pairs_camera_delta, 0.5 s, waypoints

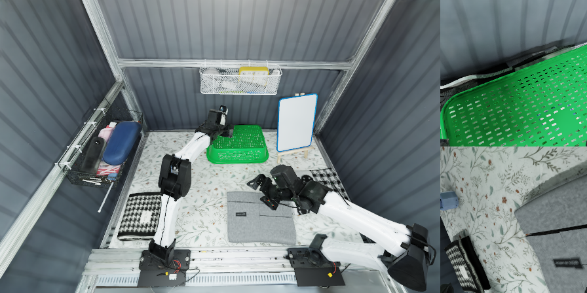R 151 188 748, -54 18 82, 63 73 26, 89. L 23 -109 982, 34 -24 91, 92 28 -27, 90. Camera 864, 1 -65 -76

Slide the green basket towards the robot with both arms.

R: position x=+1 y=-60 z=+41 rotation rx=+6.7 ry=+1.5 rz=-5.1 grip=+1 | L: position x=-21 y=+0 z=+24 rotation rx=-5.9 ry=-1.1 rz=-11.0
